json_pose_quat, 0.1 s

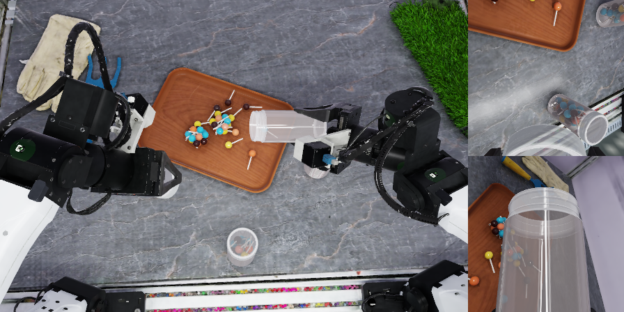R 280 -79 202, 46 80 -37, 73 -10 68, 54. L 196 151 210, 13 -50 -85, -19 -86 48, 55. Camera -17 46 864, 35 -2 -94, -4 -100 1
{"right": {"position": [0.280, -0.079, 0.202], "rotation": [0.063, -0.492, -0.667, -0.556], "gripper": 0.054}, "left": {"position": [0.196, 0.151, 0.210], "rotation": [0.256, 0.960, -0.073, 0.090], "gripper": 0.055}}

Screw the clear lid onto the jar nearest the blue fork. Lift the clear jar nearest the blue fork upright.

{"right": {"position": [0.273, -0.047, 0.231], "rotation": [0.144, -0.449, -0.631, -0.617], "gripper": 0.012}, "left": {"position": [0.201, 0.141, 0.263], "rotation": [0.338, 0.934, -0.033, 0.108], "gripper": 0.013}}
